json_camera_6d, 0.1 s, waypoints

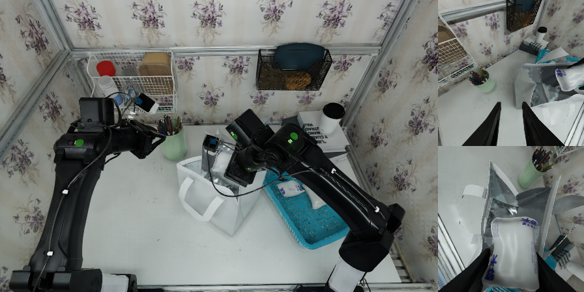R 41 56 711, -33 23 91, 37 -86 35, 59. L -171 -29 709, 55 -13 83, 76 49 -43, 30. Camera 886, 0 -65 -76
{"right": {"position": [0.041, 0.056, 0.711], "rotation": [-0.869, -0.451, -0.204, 0.365, -0.862, 0.351], "gripper": 0.059}, "left": {"position": [-0.171, -0.029, 0.709], "rotation": [0.348, -0.864, -0.364, 0.760, 0.487, -0.431], "gripper": 0.030}}

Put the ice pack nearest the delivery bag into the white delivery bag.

{"right": {"position": [0.023, 0.058, 0.735], "rotation": [-0.902, -0.424, -0.081, 0.387, -0.877, 0.284], "gripper": 0.054}, "left": {"position": [-0.170, -0.029, 0.708], "rotation": [0.349, -0.864, -0.363, 0.757, 0.489, -0.435], "gripper": 0.030}}
